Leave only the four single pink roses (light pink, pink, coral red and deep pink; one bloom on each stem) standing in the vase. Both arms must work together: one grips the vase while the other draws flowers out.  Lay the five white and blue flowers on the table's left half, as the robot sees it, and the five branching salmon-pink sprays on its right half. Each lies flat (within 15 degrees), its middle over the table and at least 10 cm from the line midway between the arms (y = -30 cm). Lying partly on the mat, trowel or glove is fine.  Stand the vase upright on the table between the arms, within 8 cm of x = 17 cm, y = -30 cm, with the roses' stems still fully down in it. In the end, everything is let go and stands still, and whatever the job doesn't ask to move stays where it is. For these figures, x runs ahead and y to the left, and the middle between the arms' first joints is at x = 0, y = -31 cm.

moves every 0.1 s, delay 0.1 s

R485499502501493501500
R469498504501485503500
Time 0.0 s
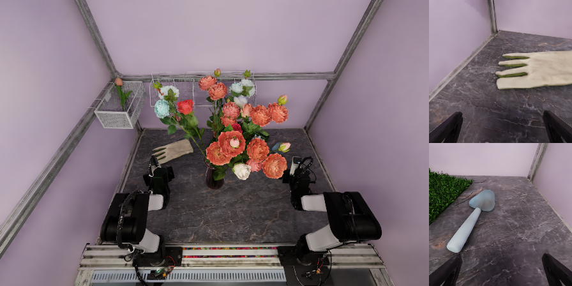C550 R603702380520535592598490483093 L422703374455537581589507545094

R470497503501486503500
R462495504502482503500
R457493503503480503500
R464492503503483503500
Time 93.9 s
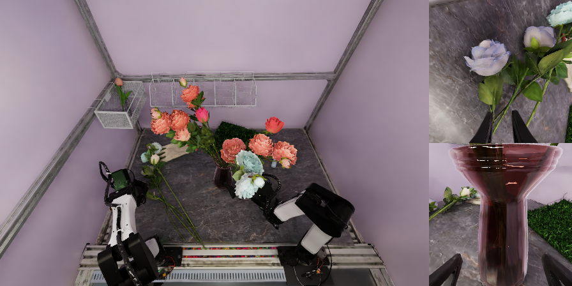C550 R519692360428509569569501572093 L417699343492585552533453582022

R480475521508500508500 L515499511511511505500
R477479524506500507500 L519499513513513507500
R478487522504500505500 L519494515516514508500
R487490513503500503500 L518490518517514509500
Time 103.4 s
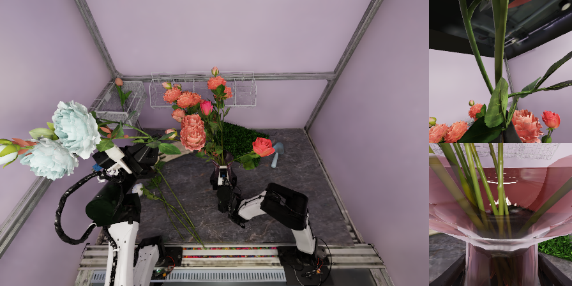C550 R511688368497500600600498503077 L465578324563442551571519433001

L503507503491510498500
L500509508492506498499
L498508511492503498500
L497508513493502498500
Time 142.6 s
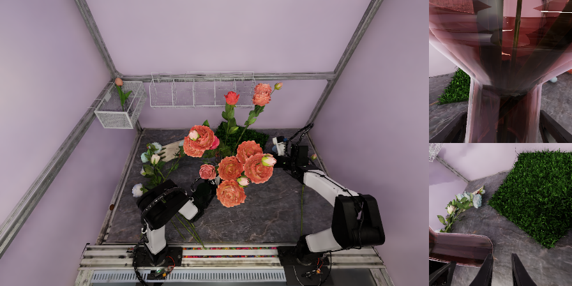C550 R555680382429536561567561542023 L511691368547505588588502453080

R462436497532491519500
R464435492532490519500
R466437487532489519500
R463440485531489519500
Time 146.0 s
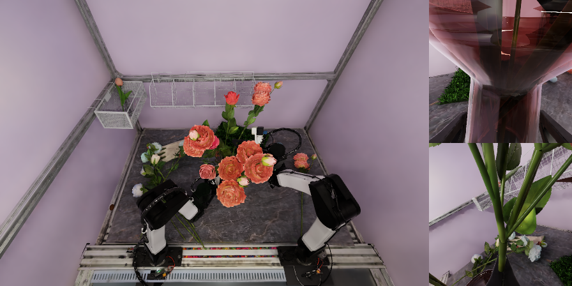C550 R520652383414482548535548580000 L511691368547505588588502453080

R501504502
R501504502
R504494504
R507483507
R512467510
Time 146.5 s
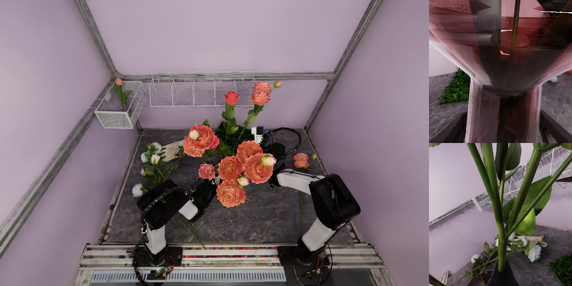C550 R520651384414483548535548580000 L511691368547505588588502453080

R517452511
R526432515502502501500
R534417517504503503500
R529435512504504503500
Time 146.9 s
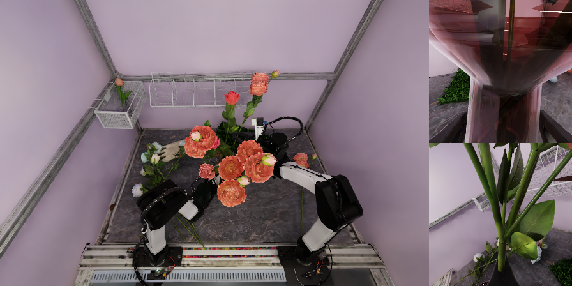C550 R522639388412486545534549581000 L511691368547505588588502453080

R528439511503504502500
R527441512501503501500
R530427515502503501500
R533421516503503501500
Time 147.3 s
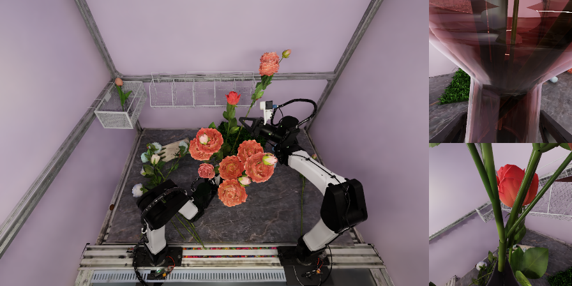C550 R528619393413484546534548581000 L511691368547505588588502453080

R532429518501503501500
R530439520
R521466515497501499500
R513487509497501499500
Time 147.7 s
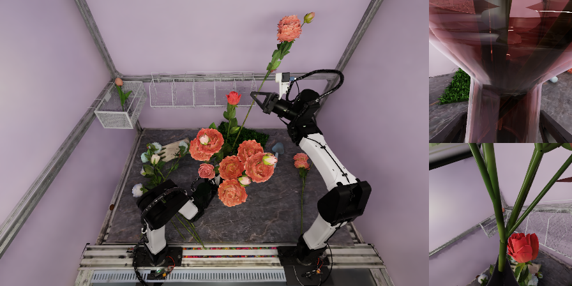C550 R538595399415480548537543583000 L511691368547505588588502453080

R504504500494499500500
R499506497494497501500
R498501496496497501500
R499499495497497501500
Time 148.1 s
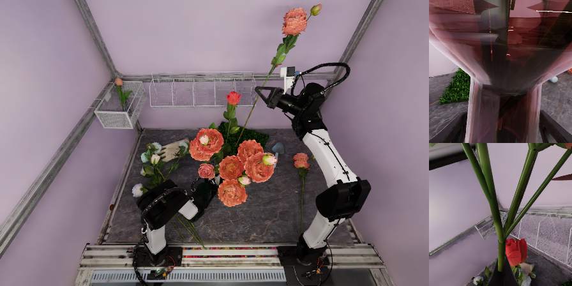C550 R539596400415483550538545581000 L511691368547505588588502453080

R499499496497498502500
R500497496
R500497497
R500497497
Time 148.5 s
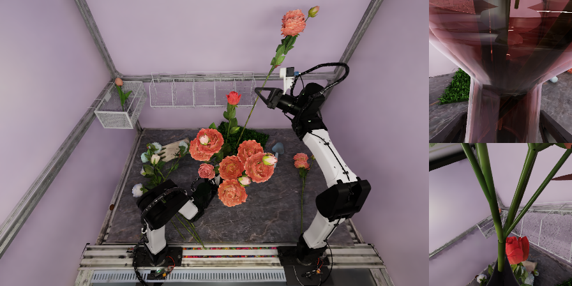C550 R539597400414484549536548580000 L511691368547505588588502453080

R500497497
R500497498
R500497498
R501496497
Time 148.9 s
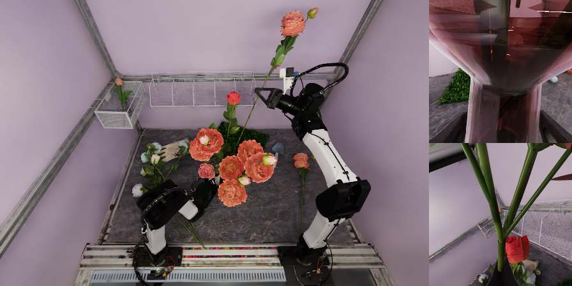C550 R539597400414484549536549579000 L511691368547505588588502453080

R500496497
R500496497
R501495497
R501495497
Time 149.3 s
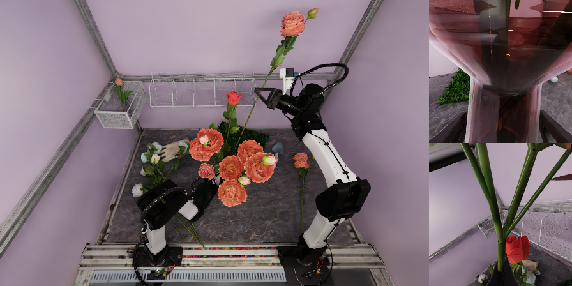C550 R539597400414484549536549580000 L511691368547505588588502453080

R501496497
R500496498
R500497498
hold
hold
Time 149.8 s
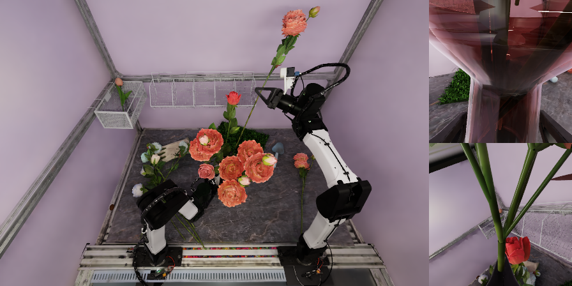C550 R539596399414483549536548580000 L511691368547505588588502453080

hold
R514496506496506498500
R528493511491511497500 L500498500
R533507511486513494500
R533526511484514491500
R524543511481511491500
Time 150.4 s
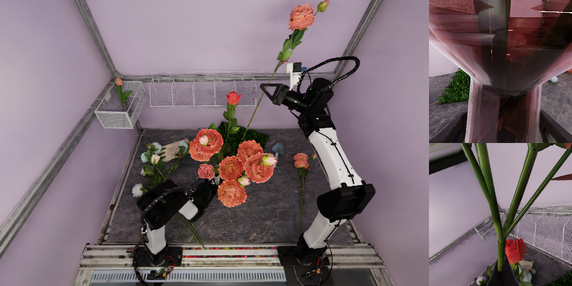C550 R546594400419489557545551574000 L511691368547505588588502453080

R519554511480509490500
R518560509480509490500
R520563508480509489500
R521560506482509490500
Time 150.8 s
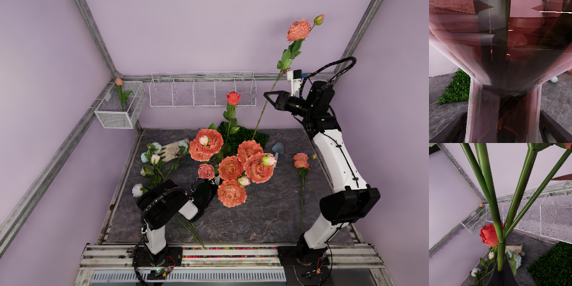C550 R551608402423506564555558561000 L511691368547505588588502453080

R521556504483509490500
R521556502483509490500
R516541501488507493500
R516542500488506493500
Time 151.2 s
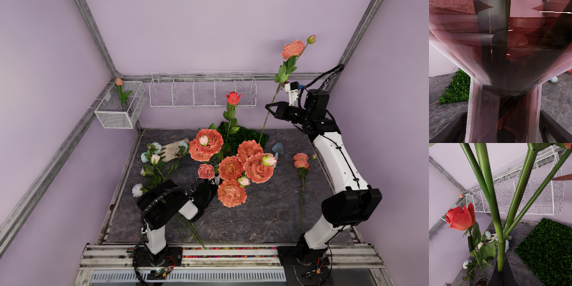C550 R556623403430522568565560547000 L511691368547505588588502453080

R518543500487507493500
R521548500485508492500
R517539500488506493500
R518541499487506493500
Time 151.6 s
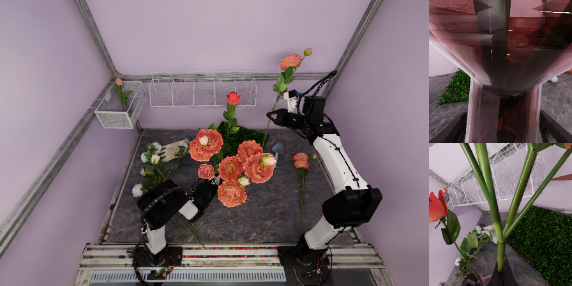C550 R560634402436534569571560536000 L511691368547505588588502453080

R519544498487507493500
R521551498485508492500
R517542498487506494500
R518540497487506493500
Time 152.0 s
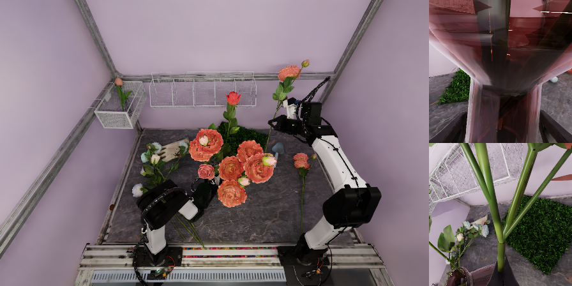C550 R564645402443546568577559525000 L511691368547505588588502453080

R520542497487507493500
R523553496483508492500
R518545496486506494500
R519545495485506494500 L500498501
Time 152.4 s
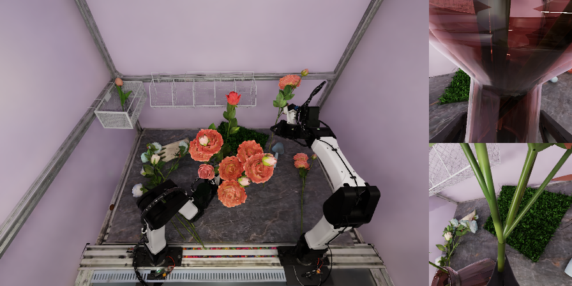C550 R568654400450556567582556514000 L511691368547505588588502453080

R520549495484506493500
R523556494482507492500
R525562492480508491500 L501498500
R525566490478508491500
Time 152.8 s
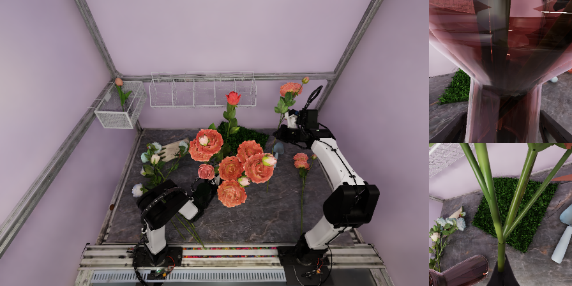C550 R573663399458565564586551504000 L511691368547505588588502453080

R525565488478508491500
R526563486478508491500
R526562484478508491500
R526560483478508491500
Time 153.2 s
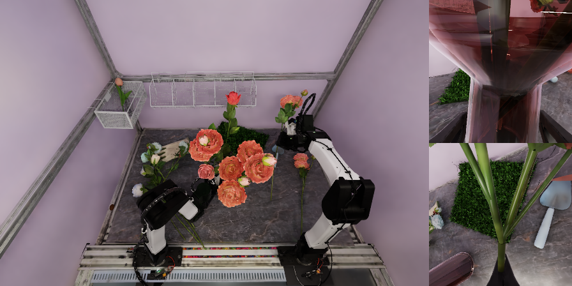C550 R580677396469577555590543490000 L511691368547505588588502453080

R526560480478507491500
R526560478477507491500
R526559476478507491500
R526558474477507491500
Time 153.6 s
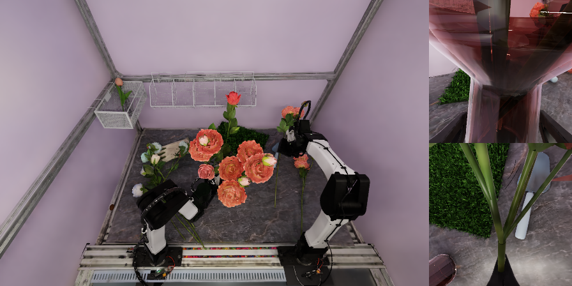C550 R586689392480587545592533478000 L511691368547505588588502453080

R526558471477507491500
R525554472478506491500 L500498500
R524553471478506492500
R523552470478506492500 L500498500
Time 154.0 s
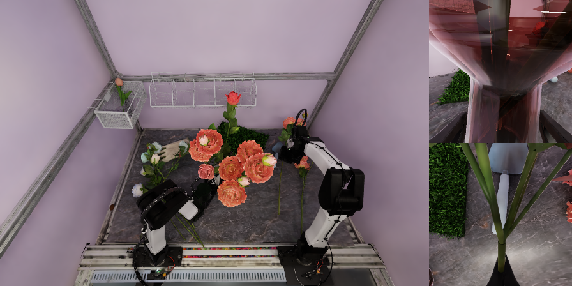C550 R592701387489594532593521469000 L511691368547505588588502453080

R520549472481505493500
R516546473483504495500
R512535479486503497500
R509525486490503498500
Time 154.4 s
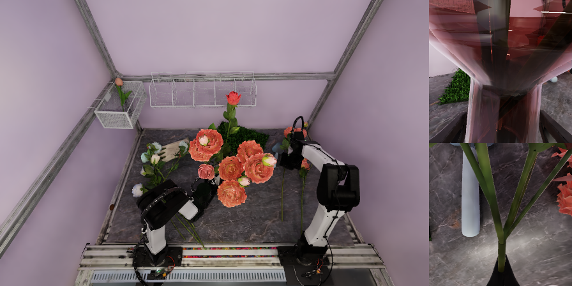C550 R596711382495598521593512464000 L511691368547505588588502453080

R506518490492502499500
R505515490493502499500
R504515489493502500523
R504515489493502500523
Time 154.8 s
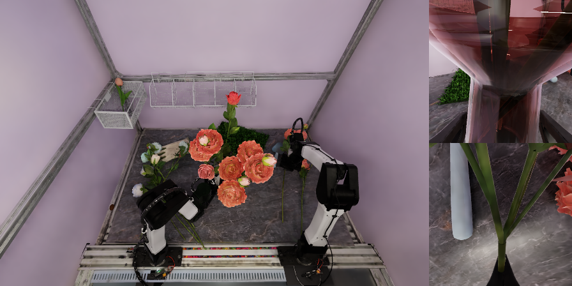C550 R597712382496598521593511464007 L511691368547505588588502453080

R504514490493502500516
R502512491494501500500
R501506492496501500500
R500502494
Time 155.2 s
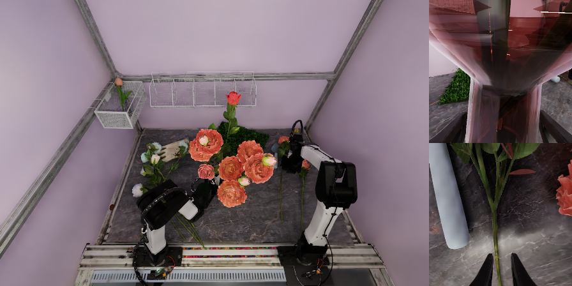C550 R598715380497599517592509463022 L511691368547505588588502453080

R500490495
R500479495 L500498500
R501463495
R502447498
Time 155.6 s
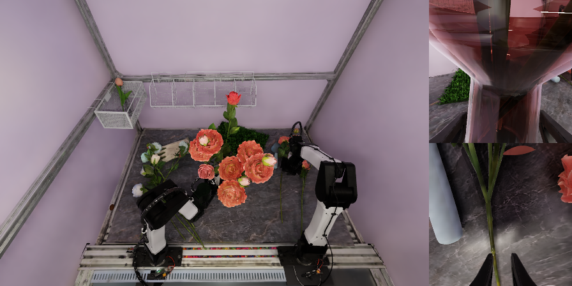C550 R598715376497599511592507462022 L511691368547505588588502453080

R502450502505500500500
R501463502505500500500
R500480499
R499488499
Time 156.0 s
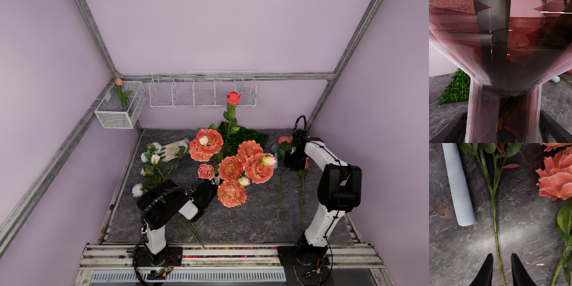C550 R598706377497599513592508461022 L511691368547505588588502453080

R500488502
R500488504503499500500
R500488505504499500500
R500489505504499500500
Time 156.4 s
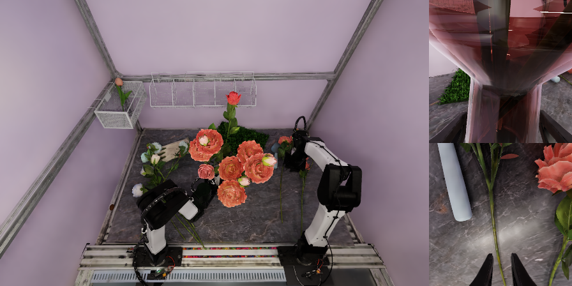C550 R598705376497599512592508461022 L511691368547505588588502453080

R500491504503499500500
R500495503 L500498500
R500499502
hold
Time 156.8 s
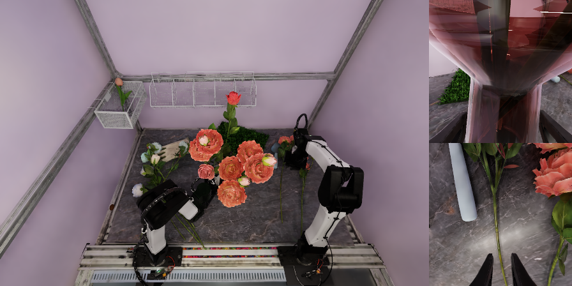C550 R598702377497599515592509462022 L511691368547505588588502453080

L500498501
hold
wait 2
R493492501507498502500 L499492501501497499490
R486482502514496504500 L498485501501495499490
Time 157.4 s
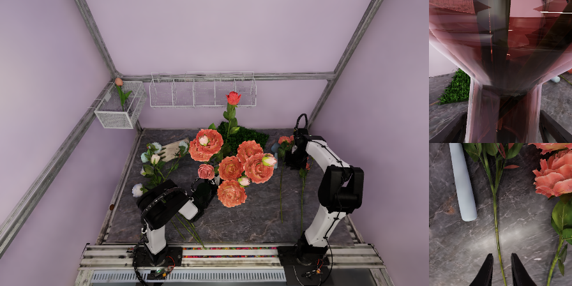C550 R598702377497599516592509463022 L511691368547505588588502453080

R480478503521494506500 L496485502501489499490
R477477507525493507500 L495486503501484499490
R474482510527491508500 L494489504502480499490
R472486513527490508500 L493492506501477499490
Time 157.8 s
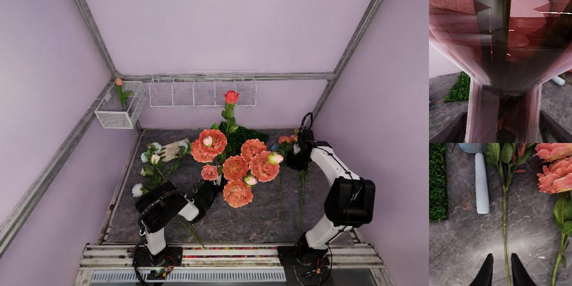C550 R594695376491593535593521470022 L511688367538504592592502462080

R472486512528490508500 L491495506501475500490
R471483513530490508500 L491500506500474501490
R471479512531489508500 L491507505498474502490
R471476512531489508500 L491512504497474503490
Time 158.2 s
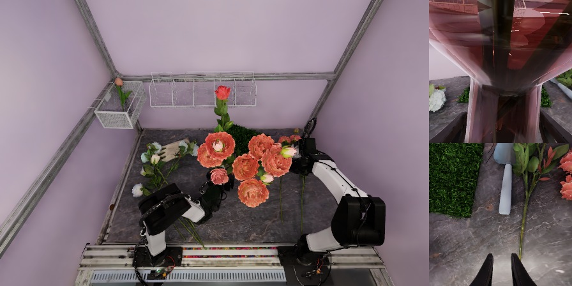C550 R588692375481582555593533484022 L511684368518499598598499482080

R471473511532489508500 L492514503496474504490
R471472509532489508500 L492514503496475505490
R471470506532489508500 L493515502495475506490
R471467505532489508500 L493517501495476507490
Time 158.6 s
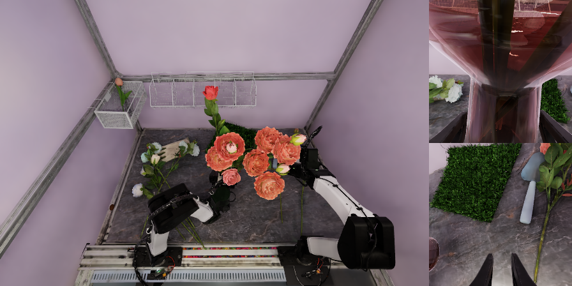C550 R582688374472566570592540499022 L510682368498498600600496502080

R470463504532489509500 L495520500494478508490
R470460503532490509500 L497522499493481510490
R470457502532490510500 L499522499493486511490
R470455500532490510500 L501521500493490512490
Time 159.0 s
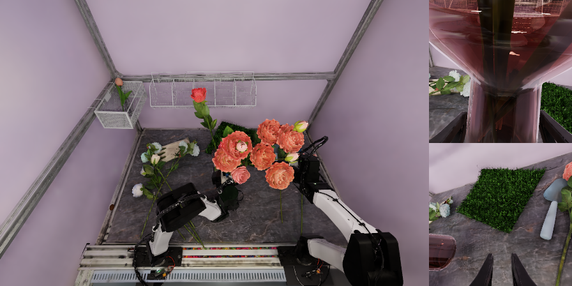C550 R573680373460541582588543521022 L509681368475498597597491524080

R470452498532489510500 L502523501493494513490
R469449496533489510500 L504525501493497513490
R469446492533489510500 L505529501493499513490
R469445488533489510500 L506531501493500512490
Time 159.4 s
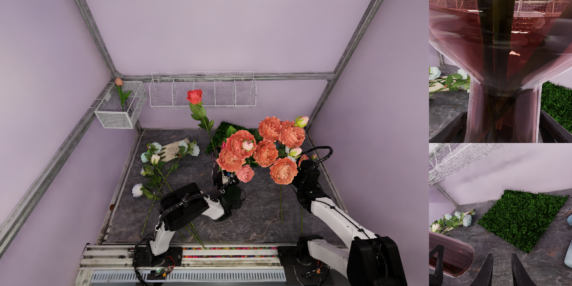C550 R565670372450516585581542540022 L508683368470498595595493530080

R471444483533489510500 L507528501494501511490
R472444478532489510500 L507524501494501511490
R481457482525492509500 L506520501494501510490
R482460478524492509500 L506518501494501510490
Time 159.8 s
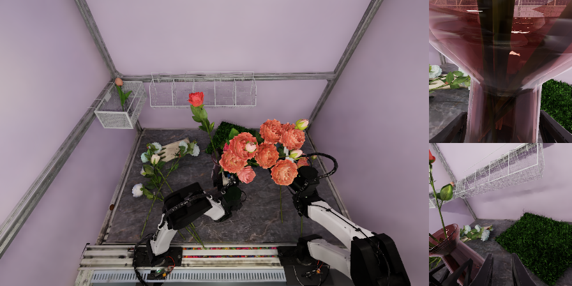C550 R556657368441491580574534558022 L508685368469499595595494530080

R482461474524492509500 L506518501494501510490
R484471478519492507500 L506518501494501510490
R486471476519493507500 L505519501494501511490
R488473475519493507500 L504518500494501511490
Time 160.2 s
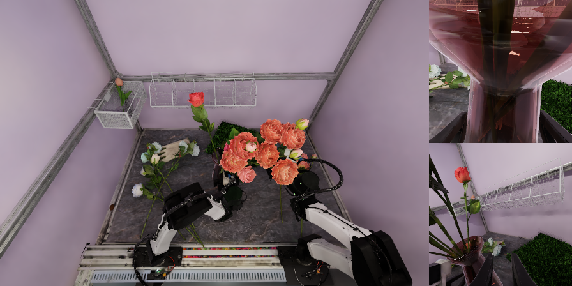C550 R552648363437473572568526569022 L509686368470499595595495530080

R486475472518493507500 L502514500495501509490
R488478476516494506500 L501509500496501507490
R490480479513495506500 L500504500498501504490
R493485484511496505500 L500502500
